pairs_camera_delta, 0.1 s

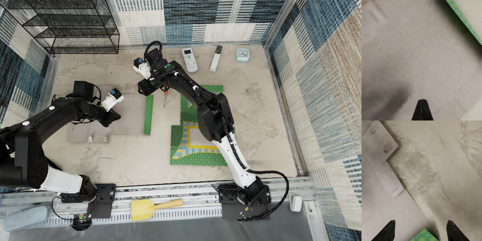R -164 -150 870, -58 15 80, 60 -58 55, 59. L -276 -15 830, 44 13 89, 72 53 -44, 0. Camera 807, 1 -37 -93

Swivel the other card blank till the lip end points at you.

R: position x=-4 y=+9 z=-2 rotation rx=-1.6 ry=-1.7 rz=-1.8 grip=+1 | L: position x=+0 y=+0 z=+0 rotation rx=-0.1 ry=+0.0 rz=+0.0 grip=+1
